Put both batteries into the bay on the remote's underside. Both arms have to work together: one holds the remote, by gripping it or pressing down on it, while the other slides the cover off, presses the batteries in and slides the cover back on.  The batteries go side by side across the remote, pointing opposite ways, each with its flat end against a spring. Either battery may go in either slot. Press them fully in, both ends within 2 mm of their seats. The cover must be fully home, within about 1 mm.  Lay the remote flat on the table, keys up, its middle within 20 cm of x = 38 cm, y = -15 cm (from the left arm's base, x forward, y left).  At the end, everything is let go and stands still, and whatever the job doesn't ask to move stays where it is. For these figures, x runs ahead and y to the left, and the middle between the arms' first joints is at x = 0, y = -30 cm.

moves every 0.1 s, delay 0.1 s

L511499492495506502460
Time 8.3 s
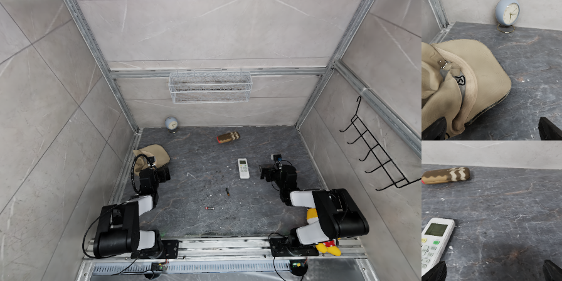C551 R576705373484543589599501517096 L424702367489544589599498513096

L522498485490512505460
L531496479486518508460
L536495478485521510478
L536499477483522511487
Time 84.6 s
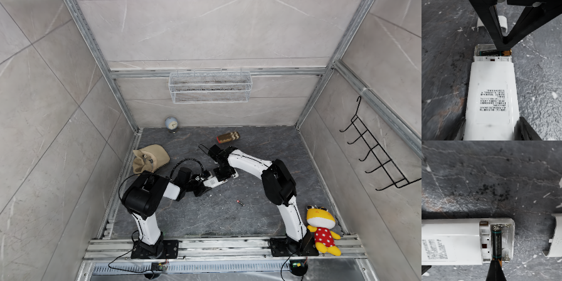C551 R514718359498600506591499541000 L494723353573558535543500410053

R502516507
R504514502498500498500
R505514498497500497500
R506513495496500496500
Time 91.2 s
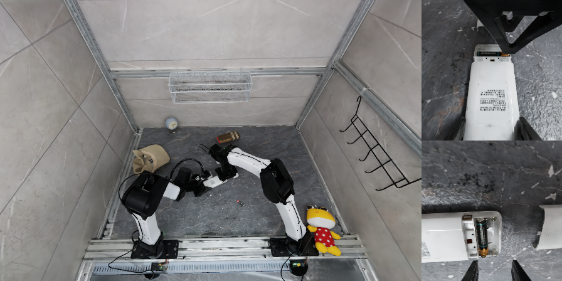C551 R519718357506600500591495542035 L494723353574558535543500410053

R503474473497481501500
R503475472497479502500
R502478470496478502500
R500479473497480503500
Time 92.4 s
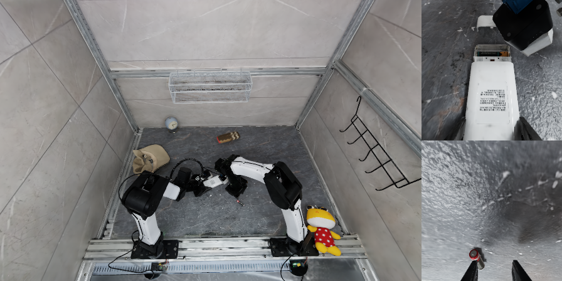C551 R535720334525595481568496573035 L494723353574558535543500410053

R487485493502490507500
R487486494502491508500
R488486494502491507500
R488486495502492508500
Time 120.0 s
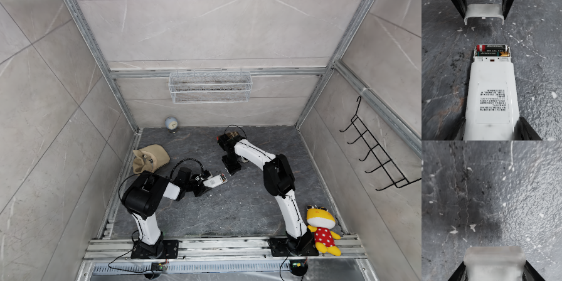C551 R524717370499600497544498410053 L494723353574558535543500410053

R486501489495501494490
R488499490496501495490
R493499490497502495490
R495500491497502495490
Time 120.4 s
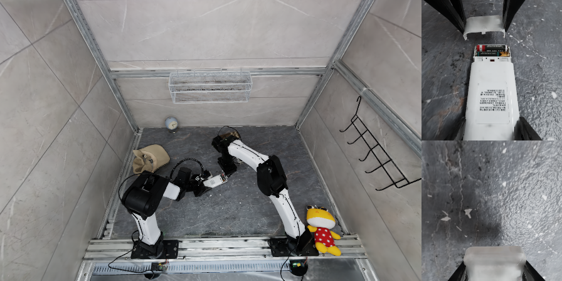C551 R519717367503600493545492411053 L494723353574558535543500410053

R495501492497502495490
R493502493498501495490
R492502493498501495490
R495502493498501496490
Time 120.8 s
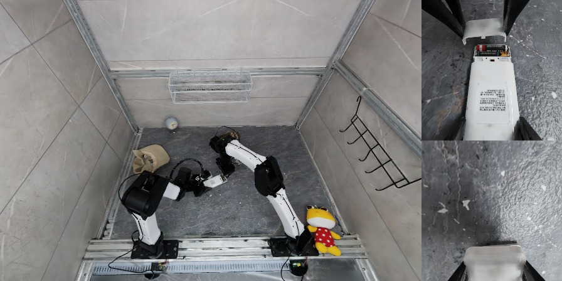C551 R517717366504599491544490411053 L494723353574558535543500410053

R498501495499501496490
R501501495499502496490
R501501497499502497490
R501501497499502497490
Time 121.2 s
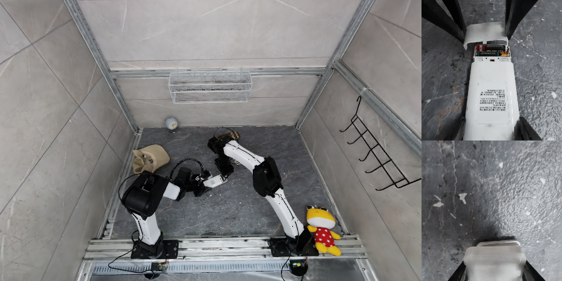C551 R516717365505599490545489411053 L494723353574558535543500410053

R500502498500501497490
R501502498
R500502498
hold
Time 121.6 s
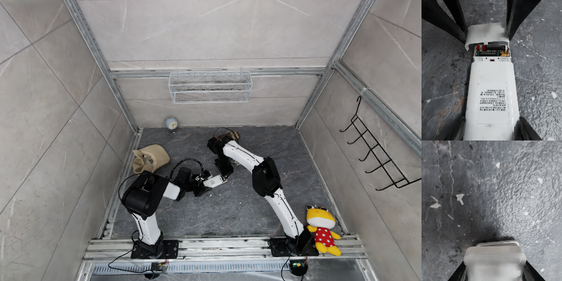C551 R516718365507599489543487411053 L494723353574558535543500410053

hold
hold
hold
R501503500
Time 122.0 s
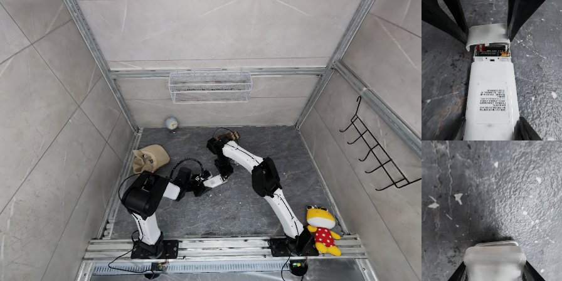C551 R516718365508599490543487411053 L494723353574558535543500410053

R501507500499500501490
R501510500
R501512500499500502490
R501512498
R501508497498500502490
R500504495498499502490
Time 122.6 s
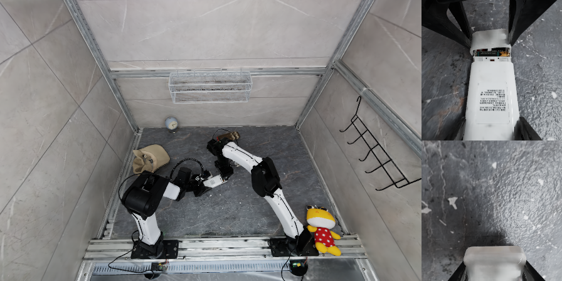C551 R516720364509599489543486411053 L494723353574558535543500410053

R501502493497499502490
R502502491497499501490
R503501489496499501490
R503501489496499501490
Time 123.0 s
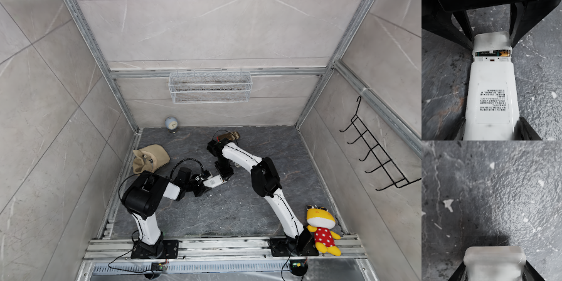C551 R517721363509599488543485411053 L494723353574558535543500410053

R503501490496500501490
R503503491497500501490
R504505491498500501490
R504506492499500502490
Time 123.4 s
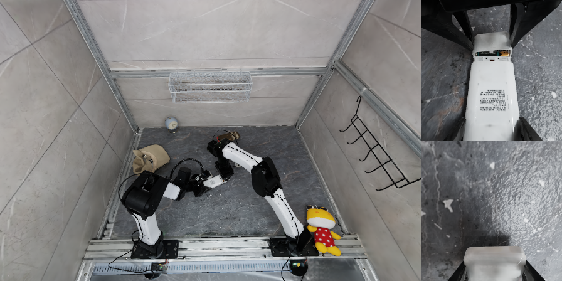C551 R517721363509599489543486411053 L494723353574558535543500410053

R503507493500500502490
R503507494501500502490
R503507495501500502490
R503507495502500502490
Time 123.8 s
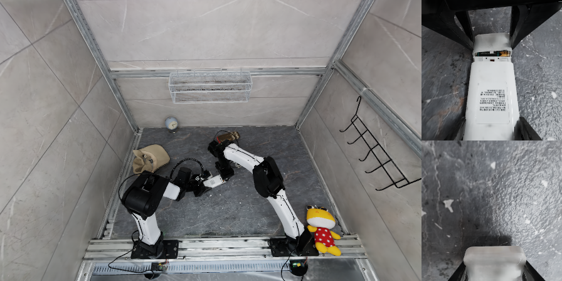C551 R517722363506599492543490410053 L494723353574558535543500410053

R503507496502500502490
R502507496503500502490
R502507497503500502490
R502506497503500501490
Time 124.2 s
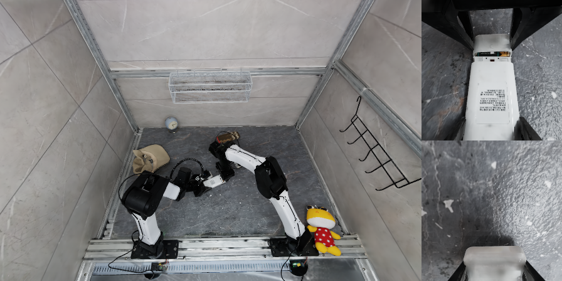C551 R517722363503600495544494410053 L494723353574558535543500410053

R502506498
R502506497
R502505497
R502506497
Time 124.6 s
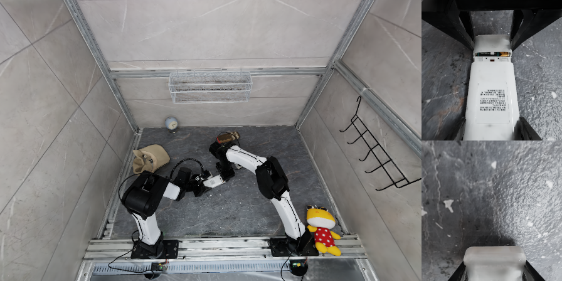C551 R517722363503600497543496410053 L494723353574558535543500410053

R502505497
R502505498
R502505497
R502505498
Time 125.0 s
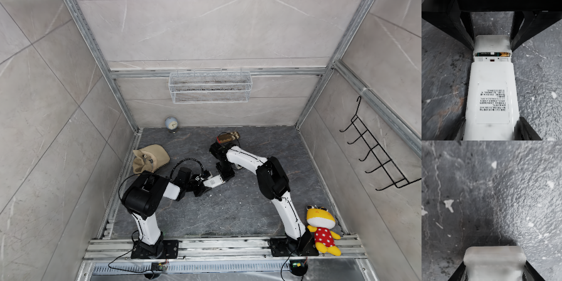C551 R517722363502600498544498410053 L494723353574558535543500410053

R502505498
R502505497
R502505498
R502504498
R502504497
R502504498
R502504498
R499504497500499500508
R495504496
R491504494
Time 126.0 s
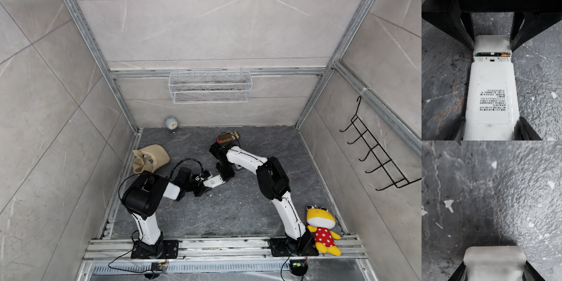C551 R517722363502600499544498410053 L494723353574558535543500410053

R487503493500499501500
R484503491
R482502491499498504500
R480502490498498505500
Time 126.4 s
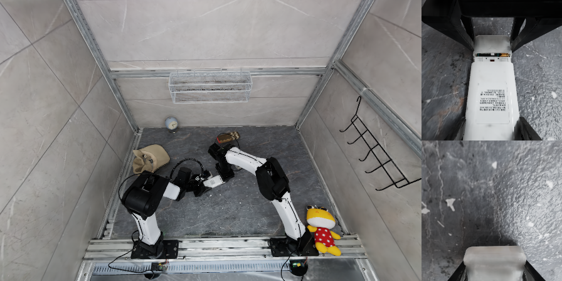C551 R517722363505600502544500410053 L494723353574558535543500410053

R478501489497498506500
R478501489497498507500
R477501489497498507500
R480500491497498507500
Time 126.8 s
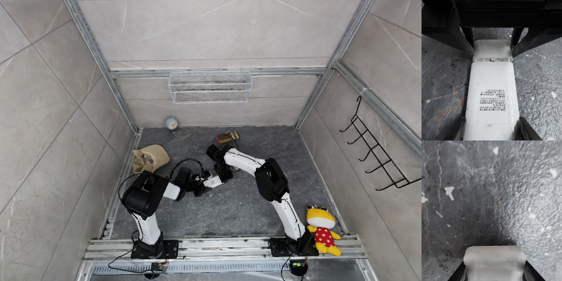C551 R515722362505600503545501411053 L494723353574558535542500409053

R482500491496499507500
R482500491496498507500
R482500491496498507500
R482500491496498507500
R482500491496498507500
R482500491496498507500
R482500492496498507500
R483500492496499506500
R484500491496499506500
R485500492496498505500
R486500492497498505500
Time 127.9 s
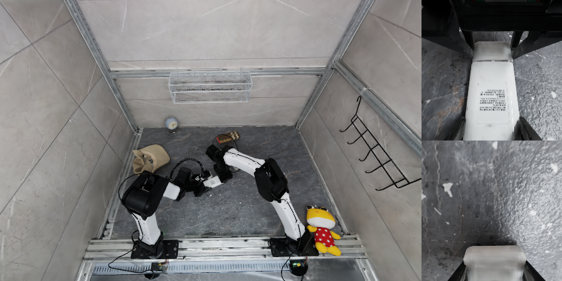C551 R514722362504600503544500410053 L494723353574558535542500409053

R486500492497498505500
R486500492497498505500
R487500492497498505500
R487500492497498505500
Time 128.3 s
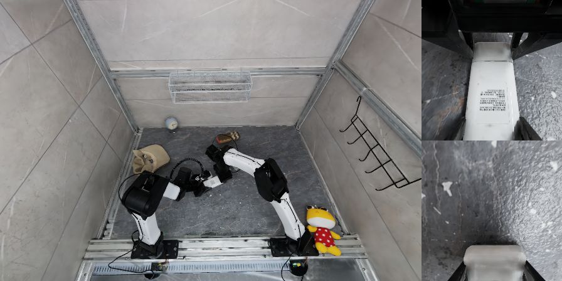C551 R514722362504600502544500410053 L494723353574558535542500409053

R488500492497498505500
R488500493497497505500
R488500493497497505500
R488500493497497505500
R488500493497497505500
R488500493497497505500
R488500493497497505500
R488500493497497505500
R488500493497497505500
R488500493497497505500
R493500496498498503505
R497500499500500501500
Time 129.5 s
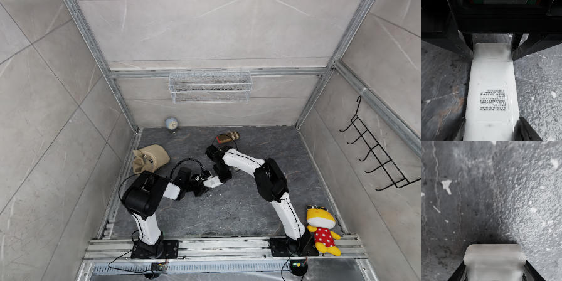C551 R513722362504600502544500410053 L494723353574558535542501409053

R498499500500500501539
R500499500500500500539
R508485505501500499524 L500494500
R523470516504502496500 L500488500
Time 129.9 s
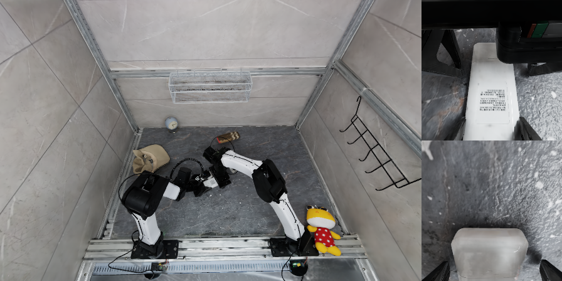C551 R508724357499600498546498411090 L494723353574558535542501409053

R530458522509504502500 L501482501498498498490
R531450525514504508500 L502477502497497496490
R530446523519503514500 L505472506495493490490
R522442526524502519500 L508468509493489484490
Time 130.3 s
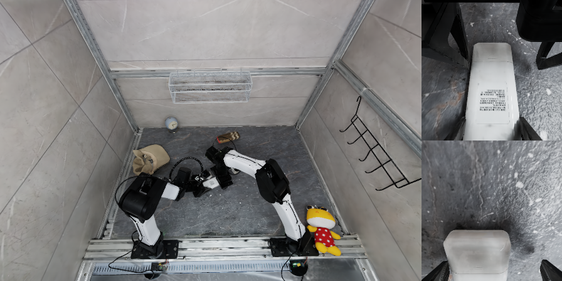C551 R511720355495600496546499411091 L493722351572561533545496411053

R516446528527501522500 L510464512492487480490
R512451530528501523500 L512460514492486477490
R512455531528501522500 L513455516492486475490
R511454533530501522500 L515452518493487473490
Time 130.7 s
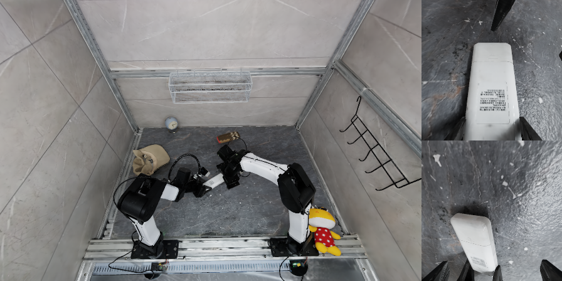C551 R515711354474596508544519412091 L493721350574559534556476420053

R510453534531501522500 L516448519494488472490
R510451534533501522500 L517444519496489470490
R510451534534501522500 L518441519497491469490
R510450534535501522500 L519440518497492469490
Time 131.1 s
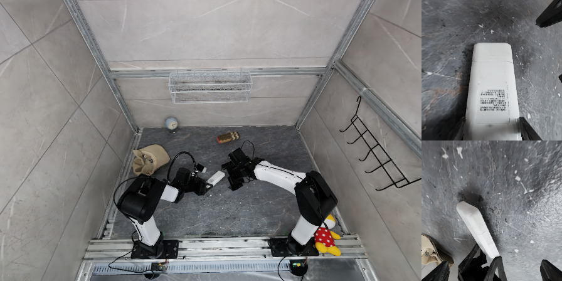C551 R516706353454586521540541418091 L494718351576553537563453438053

R510450534536501521500 L519439518497494469490
R510449535538501521500 L518440517496495469490
R510448534539501520500 L517441515496496469490
R511446534540501520500 L517442514495497470490
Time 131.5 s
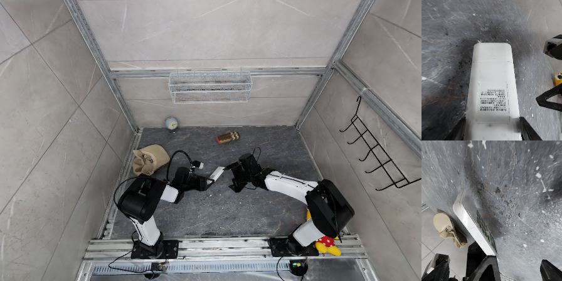C551 R518703353437571532533562428091 L497712353581543540558431456053

R511444534541501520500 L517441514495498470490
R511443533543502520500 L516440513496498470490
R512443531544502519500 L516438513496499470490
R512442530545502518500 L516437514496500470490
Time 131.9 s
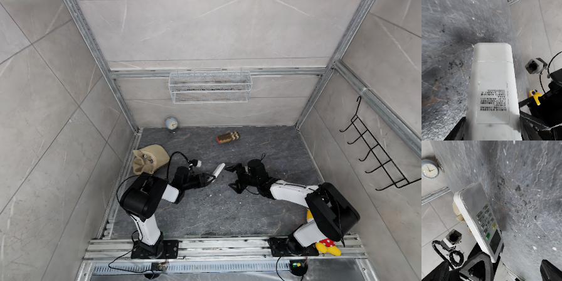C551 R519701354425552541524579444091 L499708355585535540546414477053

R513444530545503518500 L515435513496501470490
R514449529543504516500 L515436513498502471490
R515451526537505513500 L513438512503503476490
R515448525534506511500 L512440511506504478490
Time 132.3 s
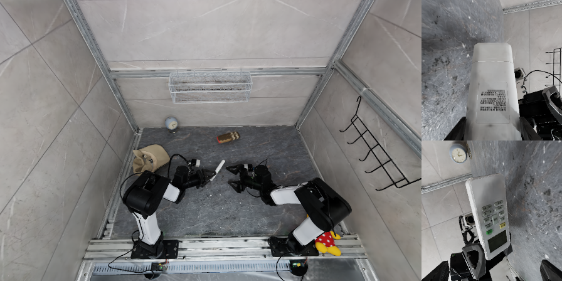C551 R519699355416530546514593465091 L501704357588526540529404498053

R515448524532507510500 L511442509507504480490
R517455523530508509500 L510443508507505480490
R518463521526509508500 L509445507507505481490
R519464521523510507500 L509445507508505482490
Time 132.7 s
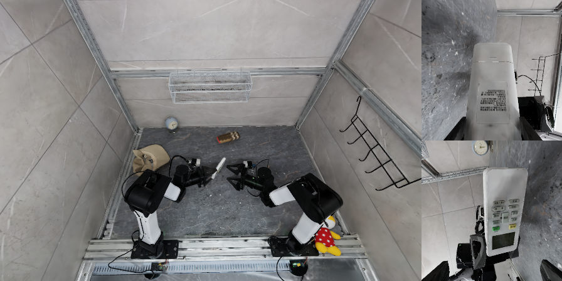C551 R518694356413516546508598480091 L503700358590519539517402510053

R518463520520510506500 L509446506509505483490
R518463521518511505500 L508449506512504486490
R518467521516511504500 L507452505515504488490
R518470521514511503500 L506455504517504490490
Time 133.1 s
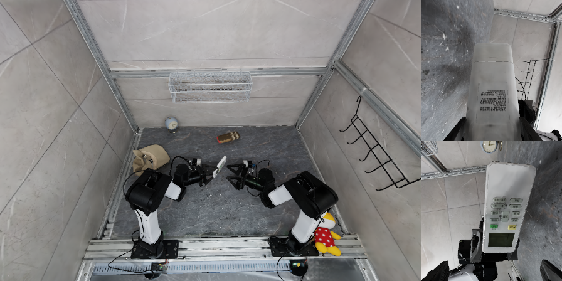C551 R518692356412510547505599487091 L504697359591515539508402518053

R516473518513510503500 L505456504518504491490
R510476513510508503500 L505456504518504491490
R506481508508505502500 L505456504519504492490
R503488504505503502500 L505459503518504492490
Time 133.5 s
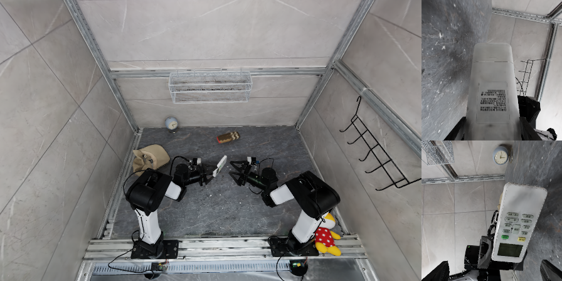C551 R522687360415504553502600495091 L504695359592513538506402518053

R502495503 L503467501515503494490
L501474500512501495490
R500502501 L500481500509500497490
R499503500 L500485500507500497490
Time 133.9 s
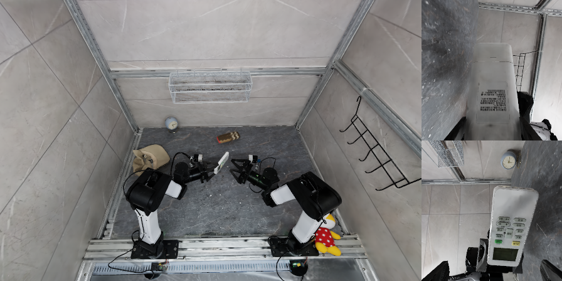C551 R523684361417501555501600500091 L506690360593506536503400508053

R499503500 L499488501505499498490
R499503500 L499492501503499499490
R499503500 L499495501
R499503500
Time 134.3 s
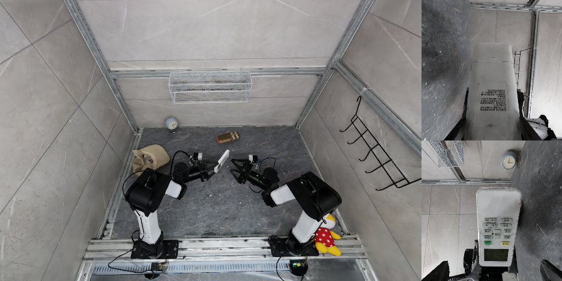C551 R523684361417501555501600500091 L506686360593502536501400503053

R499503500 L500502501
R499503500 L500503501
R499503500 L500503500
R499503500 L500503500
R499503500 L500503500
R499502500 L500503501
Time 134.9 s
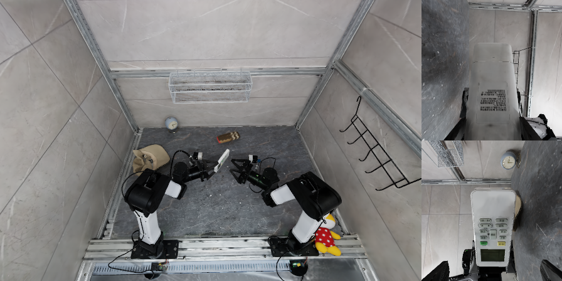C551 R523685361417501555501600500091 L506685360593501536500400502053

L500503501
L500503501
L500502501
hold
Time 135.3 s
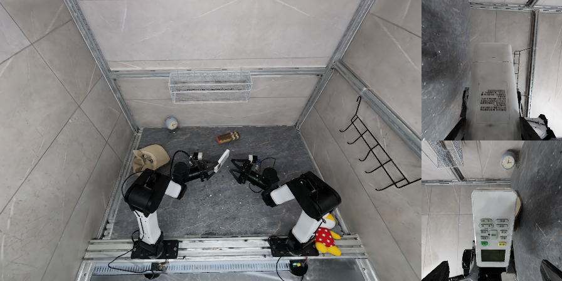C551 R523685361417501555501600499091 L506686360593502536501400503053

hold
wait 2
R491501507498500500500
R484501513
R481501517498499501500
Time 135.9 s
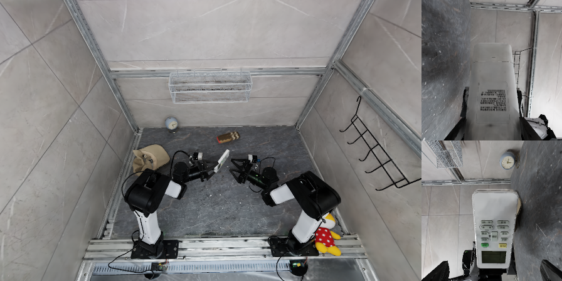C551 R522685363417501555500600499091 L506686360593502536501400504053

R484502513
R488503510
R490502508
R491502507
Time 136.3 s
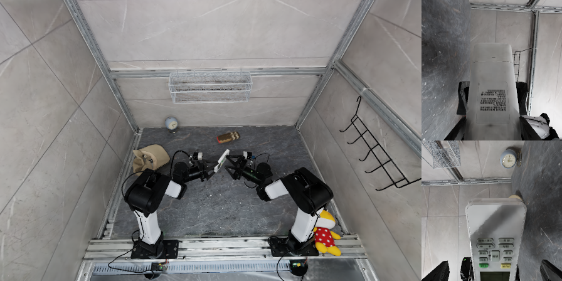C551 R516685367416501554500600498091 L506686360593502536501400504053

R492502506
R493502506
R492501506
R494500504
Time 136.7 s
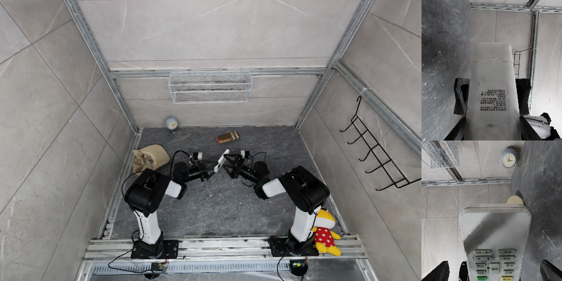C551 R513685369416501554500600497091 L506686360593502536501400503053

R495501503
R496501503
R497501503
R498501502
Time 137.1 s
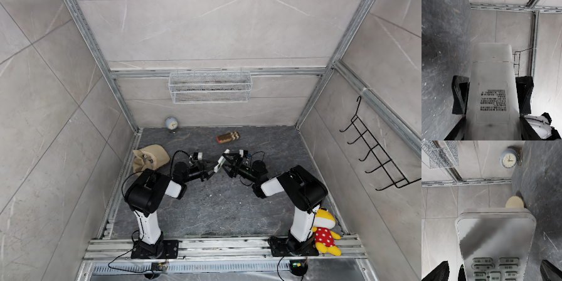C551 R512685370416501554500600497091 L506686360593502536501400503053

hold
hold
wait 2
R499500500500501500460
R500500500500500500460
